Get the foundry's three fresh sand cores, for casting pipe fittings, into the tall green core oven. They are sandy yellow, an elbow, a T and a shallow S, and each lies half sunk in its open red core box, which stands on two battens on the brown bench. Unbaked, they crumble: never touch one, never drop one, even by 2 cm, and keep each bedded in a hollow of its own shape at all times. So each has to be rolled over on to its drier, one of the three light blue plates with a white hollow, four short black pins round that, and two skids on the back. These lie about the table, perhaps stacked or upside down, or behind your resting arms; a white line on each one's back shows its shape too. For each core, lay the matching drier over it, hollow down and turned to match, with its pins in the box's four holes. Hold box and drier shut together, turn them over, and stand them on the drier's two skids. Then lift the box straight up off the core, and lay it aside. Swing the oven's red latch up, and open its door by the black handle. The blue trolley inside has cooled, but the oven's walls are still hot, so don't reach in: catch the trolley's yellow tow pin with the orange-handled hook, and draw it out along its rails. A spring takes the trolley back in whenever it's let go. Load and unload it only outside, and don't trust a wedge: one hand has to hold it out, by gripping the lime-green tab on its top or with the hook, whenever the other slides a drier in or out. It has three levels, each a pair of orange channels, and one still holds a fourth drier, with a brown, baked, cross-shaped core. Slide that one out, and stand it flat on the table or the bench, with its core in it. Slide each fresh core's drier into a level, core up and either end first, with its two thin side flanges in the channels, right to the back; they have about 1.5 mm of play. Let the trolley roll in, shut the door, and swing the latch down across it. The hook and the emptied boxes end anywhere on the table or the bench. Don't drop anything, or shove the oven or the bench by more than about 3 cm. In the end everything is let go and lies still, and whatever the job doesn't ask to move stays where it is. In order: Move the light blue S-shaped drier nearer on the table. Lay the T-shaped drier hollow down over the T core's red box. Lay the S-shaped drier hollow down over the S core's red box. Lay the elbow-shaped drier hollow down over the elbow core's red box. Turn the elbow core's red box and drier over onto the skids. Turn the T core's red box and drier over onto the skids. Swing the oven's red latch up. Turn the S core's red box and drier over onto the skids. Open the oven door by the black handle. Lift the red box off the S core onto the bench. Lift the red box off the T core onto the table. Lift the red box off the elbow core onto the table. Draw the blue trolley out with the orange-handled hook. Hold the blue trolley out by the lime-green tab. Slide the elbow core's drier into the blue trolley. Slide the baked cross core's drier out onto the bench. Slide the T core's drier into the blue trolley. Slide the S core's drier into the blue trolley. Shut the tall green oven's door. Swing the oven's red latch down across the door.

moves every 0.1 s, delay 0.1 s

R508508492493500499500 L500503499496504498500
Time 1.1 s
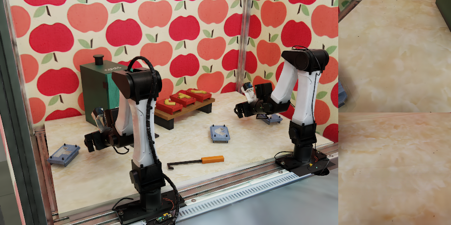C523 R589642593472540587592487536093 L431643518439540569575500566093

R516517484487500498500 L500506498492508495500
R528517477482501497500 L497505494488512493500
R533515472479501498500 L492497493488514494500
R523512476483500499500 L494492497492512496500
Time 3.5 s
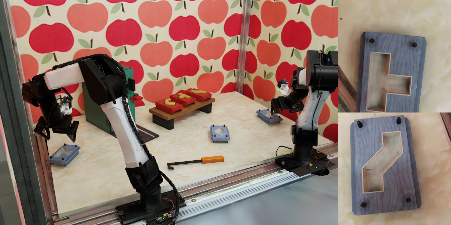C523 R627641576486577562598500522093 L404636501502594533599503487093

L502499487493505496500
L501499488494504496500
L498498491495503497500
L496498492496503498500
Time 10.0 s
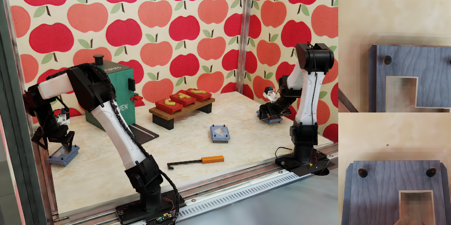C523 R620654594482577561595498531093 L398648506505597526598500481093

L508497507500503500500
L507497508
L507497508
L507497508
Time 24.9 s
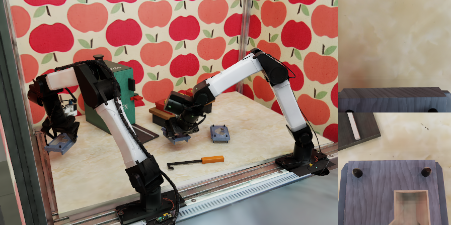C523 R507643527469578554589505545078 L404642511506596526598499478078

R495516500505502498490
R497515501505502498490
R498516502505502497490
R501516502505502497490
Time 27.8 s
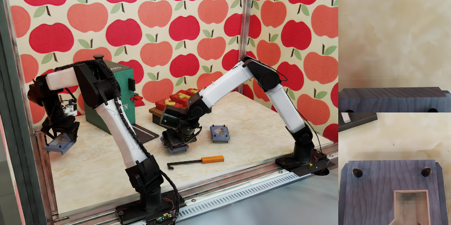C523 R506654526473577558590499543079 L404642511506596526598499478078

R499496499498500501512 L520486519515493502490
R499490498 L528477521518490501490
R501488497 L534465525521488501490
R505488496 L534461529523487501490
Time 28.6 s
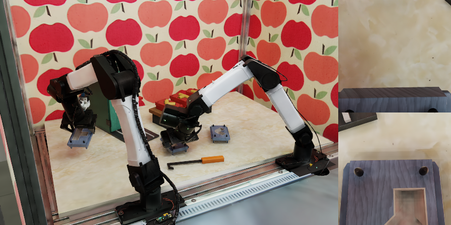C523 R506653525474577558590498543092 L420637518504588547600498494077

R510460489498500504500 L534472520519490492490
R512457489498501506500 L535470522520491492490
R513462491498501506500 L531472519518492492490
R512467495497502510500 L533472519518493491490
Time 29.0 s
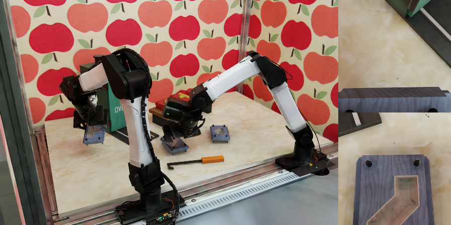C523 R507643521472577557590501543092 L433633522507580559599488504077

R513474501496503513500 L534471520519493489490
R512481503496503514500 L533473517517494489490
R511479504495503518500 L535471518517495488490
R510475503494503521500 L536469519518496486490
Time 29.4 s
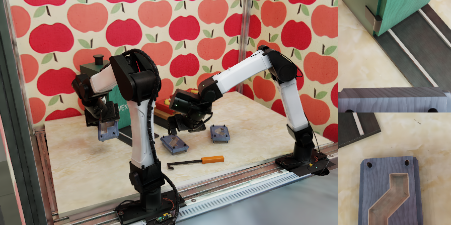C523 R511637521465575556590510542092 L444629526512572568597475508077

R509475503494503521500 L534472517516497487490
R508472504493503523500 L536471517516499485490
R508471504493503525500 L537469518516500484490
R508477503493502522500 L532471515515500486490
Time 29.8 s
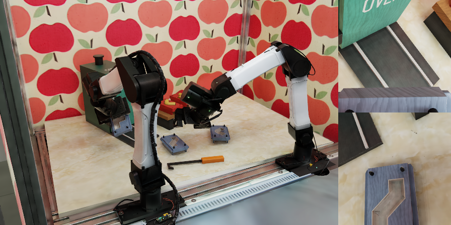C523 R516631522455569556589527538092 L455624530520562575591460508077

R507474503493502524500 L534469516516501486490
R507472502493502526500 L536466516517501485490
R507477501494501522500 L531468515515502487490
R508474502493501523500 L534466514516502486490
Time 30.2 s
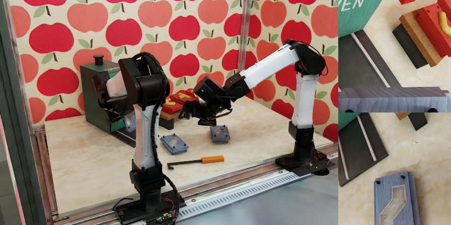C523 R520625523445562556583545533092 L465620534530552580583445505077

R509473503493502524500 L535464515517502484490
R509478502494501521500 L531468511515502487490
R511474504495502523500 L536469513514504484490
R513471505495503525500 L537469514513504482490
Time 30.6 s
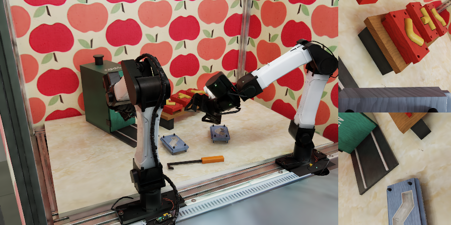C523 R525620525436553556575560529092 L476617537539541582573431500078

R512476506496503521500 L531474511511504485490
R513473506496503523500 L534473511510506484490
R513472506495503524500 L535473512510506482490
R513477505496503520500 L530477509508505485490
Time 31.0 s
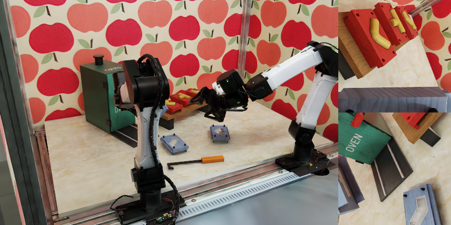C523 R528614526430544557565572524092 L485612540548531582562421494078

R513473506496503522500 L533474510508508485490
R514473506496503524500 L532467511509509484490
R515478506496503521500 L527466511510508486490
R517474506496503523500 L533464512510510485490
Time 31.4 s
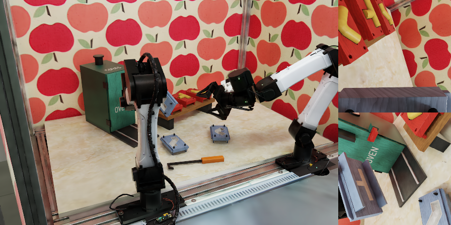C523 R533609527425533558552583519092 L495610543557522579547412491078

R517469506496503526500 L536459512510511483490
R514476504497502521500 L528462510510509487490
R514475504496502521500 L531464509508510486490
R514475504496502522500 L533465509506511484490
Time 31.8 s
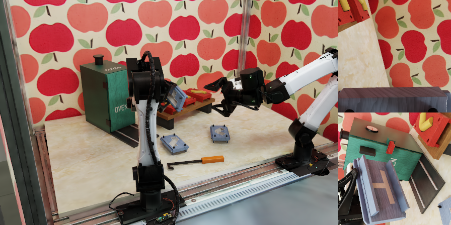C523 R538604529423521560536592515092 L506606546568512572530405488078

R517477504496502522500 L535466511504512484490
R516477504496502522500 L537469509501513484490
R511481502498500517500 L523471504503509489490
R505484504498499514500 L518471504504507490490
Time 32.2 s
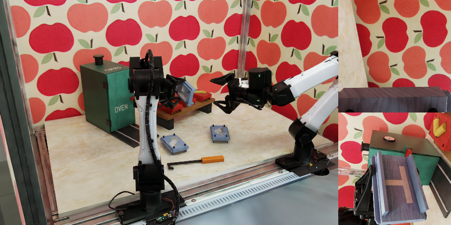C523 R542599530422510562520597510092 L516603550577505564514401491078

R501487505499499512500 L517473503504506491490
R499489504499498510500 L515476504504505492490
R495493503500497507500 L516477503505505493490
R492495503501496505500 L513478502506504494490
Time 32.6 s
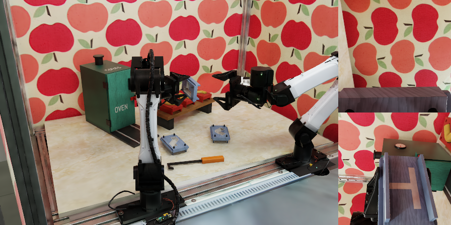C523 R543595532424503565511599508092 L521600551582500558504400495078

R491495503501496505500 L511478503506504494490
R491493500501495505500 L510479502507503495490
R492490500501495506500 L509480502506502496490
R492489501501495506500 L508480501506502496490
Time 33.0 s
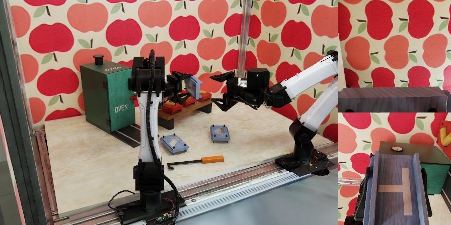C523 R542597535425504566511599507092 L525599553584497554498400497078

R491488502501496505500 L508481502506502496490
R492487500501496505500 L507482502506501497490
R493485498501495506500 L505484501506500498490
R496486496501495506500 L503483499507500498490
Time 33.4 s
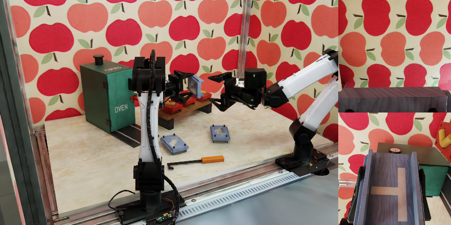C523 R540598537425505566512599506092 L527599553586496551495400500078

R496487496502495506500 L502483499507499499490
R497487496502496506500 L502483499508499499490
R497487496502496505500 L502484500508499499490
R498489496502496504500 L501485500507499499490
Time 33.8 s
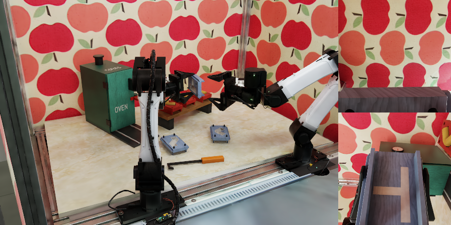C523 R540597537424503565510599507092 L527598553586495551494400499078

R499493497501497502500 L500487500506499499490
R500495498 L499492501504498499490
R501496499 L499496501
R501497500 L499498501
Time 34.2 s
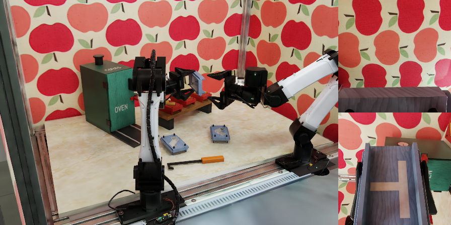C523 R539595536422501563507599507092 L528595553586491550493400494078

hold
hold
hold
hold
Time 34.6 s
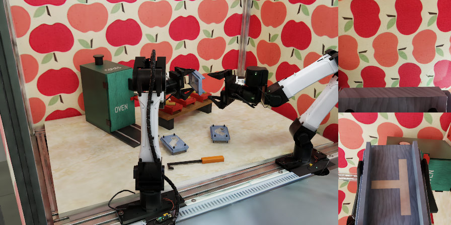C523 R539594536422500563507599508092 L528594553585490551493401493078

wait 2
R500502501
R500503501
R500502501
R500503500
R500502500
hold
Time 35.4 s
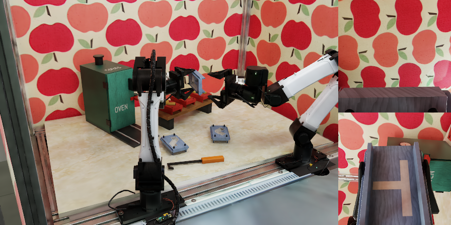C523 R539594536422500563507599508092 L528594553585490551493401493078

hold
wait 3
R493498502501499502500
R486495503502498504500
R478495508503497504500
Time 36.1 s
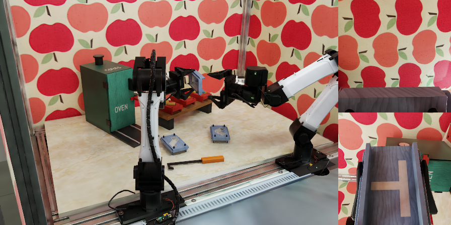C523 R538595536422501563508599508092 L528594553585490551493400493078

R475494509503497504500
R481491506502497504500
R484490504502497504500
R486490505502497504500
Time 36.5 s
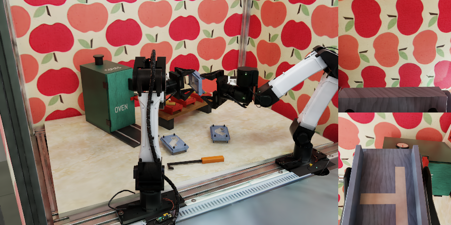C523 R533596540422501563509599509092 L528595553585491551493400494078

R486494507502498503500
R487496506501498502500
R489496504501498502500
R490495504501499503500
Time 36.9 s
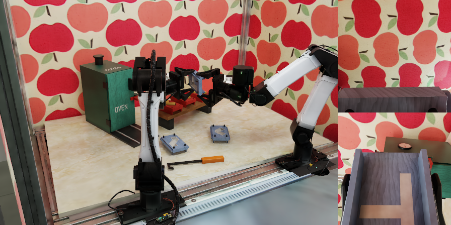C523 R529596542422500562508599509092 L528595553585491551493400494078

R491496504
R491497505
R492496504
R494495502
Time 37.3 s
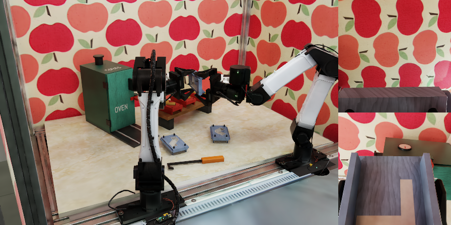C523 R526596544422500562508599509092 L528595553585491551493400494078

R496495500
R497496500
R497496500
R498497499
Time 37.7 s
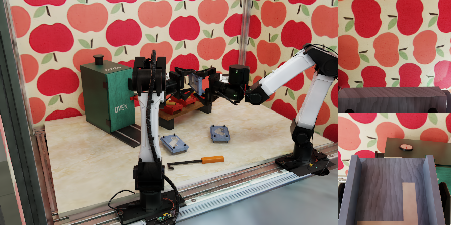C523 R526595545422499562507599510092 L528595553585491551493400494078

R499497499
R499498499
hold
hold
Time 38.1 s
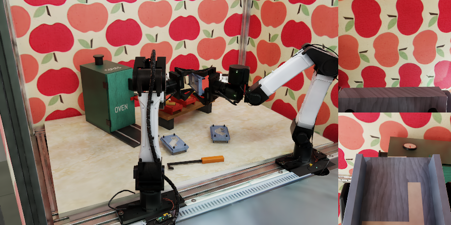C523 R525594545421498562505599510092 L528595553585491551493400494078

hold
hold
R500501500500500499477
R500501500500500499477
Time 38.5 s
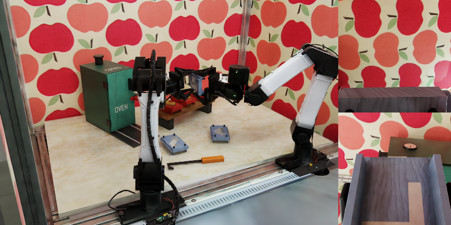C523 R525595545421498562505599510087 L528595553585491551493400494078

R500500500500500499487
R500499500500500500491
R500499500500500500491
R500499500500500500491
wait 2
L501502500499501501505
L501502500
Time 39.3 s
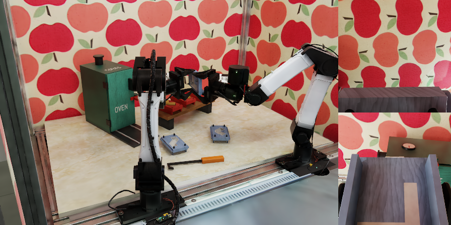C523 R525595545421498562506599510078 L528594553585491551493400493078

L500504498498501501514
L500505495497501501510
L497505495498501501511
L494504495
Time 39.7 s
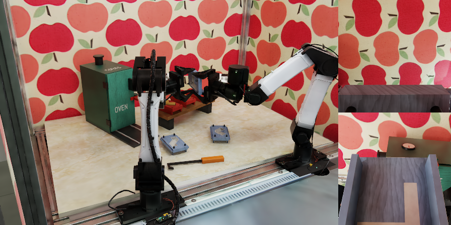C523 R525595545421498562506599510078 L528595553586492551493400495089

R501500499 L487505491
R500501499500500499490 L481506487500501501500
R501502502501499496490 L470510483497501501500
R502503505502498493490 L463512481495500501500
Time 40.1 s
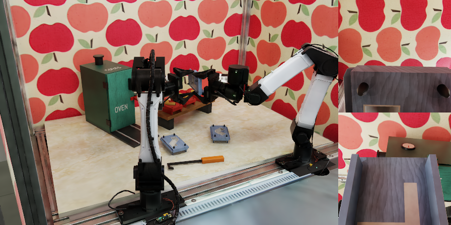C523 R525595545421499561507599510078 L525597549586493550494400497092

R502501504502498494490 L472510485495500500500
R504503508504497490490 L481516486491500504500
R504505509506495487490 L488522487487500507500
R506508515509494482490 L491523486487498514500
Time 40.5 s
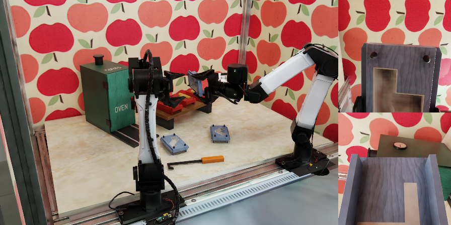C523 R525597547420505560515598513078 L517599545586497551496400502092

R507510517511494480490 L491523487488496520500
R505513518512493478490 L494529485487497524500
R504515518513492476490 L495532484486498526500
R504513518513492476490 L495537480485499528500
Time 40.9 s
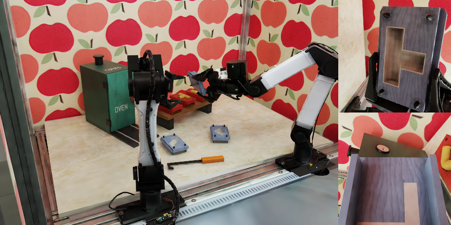C523 R528600553420514558531593521078 L515600541584513553511401508092

R505511519514492477490 L494541477483499529500
R505514519514492476490 L494539476484499529500
R506518519513493475490 L493535475485499529500
R505521519513493474490 L491531478487499530500
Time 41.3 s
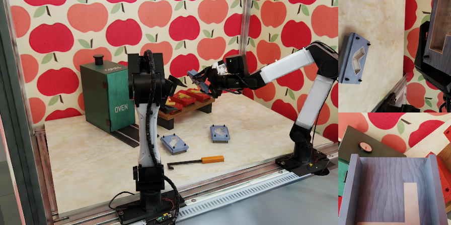C523 R530601561421525556551578536078 L514609535574544551539410520092

R506521520512493474490 L490528480488498530500
R507521521513493474490 L488524486491497531500
R508520522513494474490 L486521489492496531500
R509520523513495473490 L485524489490496530500
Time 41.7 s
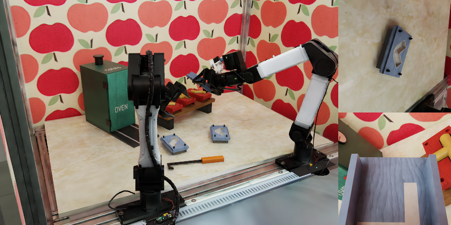C523 R532605569426537556565559548078 L513616529558567546562427527092

R510519524513496473490 L484528489488496529500
R511519525513496473490 L485528486487495528500
R512519525513496473490 L485527485486494527500
R511519523512496475490 L486526485487494527500
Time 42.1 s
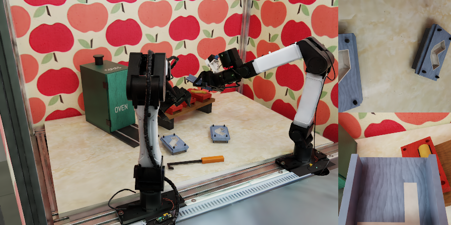C523 R534609576433548557574534558078 L512621525537583542579448533092

R510518522512496476490 L486526486486494527500
R507517521510497480490 L486527485486493527500
R504515521509497482490 L486526485486493527500
R497516521507498487490 L486524486487493525500
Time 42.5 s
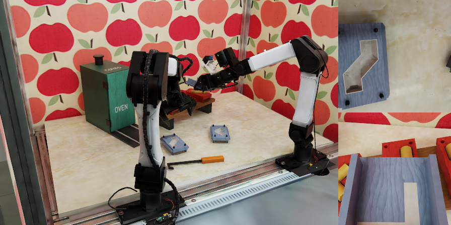C523 R536613582440555559575512565078 L512627521515592535589472536092

R494516520505499491490 L487521488488493522500
R494513516503500494490 L487516491491493517500
R494510515502501497490 L489513493492494513500
R494504515 L490511494493495510500
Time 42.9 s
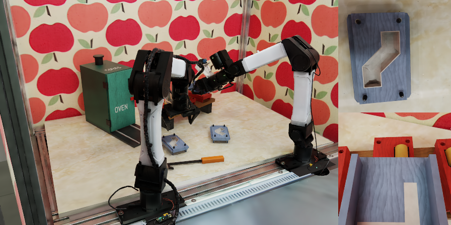C523 R534618586444558559573502568078 L511631518499596529591489539092

R494503515 L493510496494496509500
R495504514 L494510496494496508500
R497503512 L494509496494497507500
R496501511501502501490 L494508497495497506500
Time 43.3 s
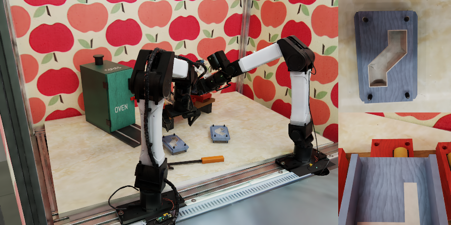C523 R532620588445559558573500569078 L511632518493596527591495541092

R495501512501502502490 L493508497495497505500
R494501513501502502490 L494507497495497505500
R496503511501503501490 L494507497495497504500
R497503508501503501490 L494507497495498504500
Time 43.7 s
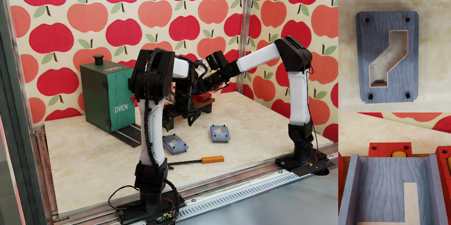C523 R531620590445559559573500569078 L511632518492596527591496542092

R498500507501503502490 L495507497495498504500
R498499506501502502490 L496504497497499503500
R498499506501502502490 L497501498
R498499506501502502490
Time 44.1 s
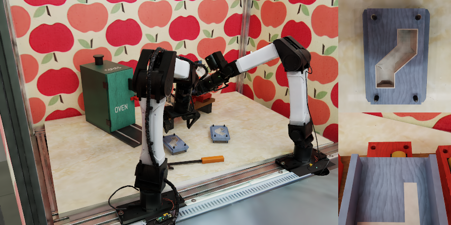C523 R530621591445560559573500569078 L509634517488597523590501543092

R499500505
R500499504
R501499503
R501499502
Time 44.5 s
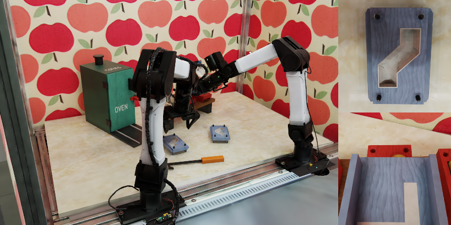C523 R530621592445559559573500568078 L509634517488597522590501544092

hold
hold
hold
hold
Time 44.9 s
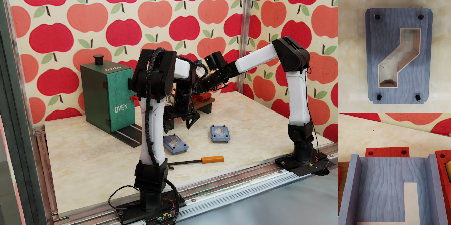C523 R530620592445558560574500568078 L509634517488597522590501544092

R495505503499500498490 L500505513502500497500
R489510507498499497490 L500510526504501495500
R484511510498498497490 L497518536505502496500
R483511508498498497490 L493525542504502496500
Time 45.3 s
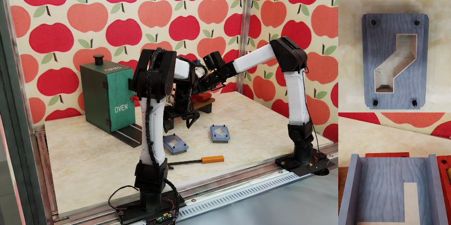C523 R527621595445558561574500567078 L509635520489596524590500544092

R489509503498498497490 L494521535503502497500
R489507502498498497490 L495522527502502498500
R490507502498497497490 L497521519502502498500
R489507502498497497490 L496523514500502499500
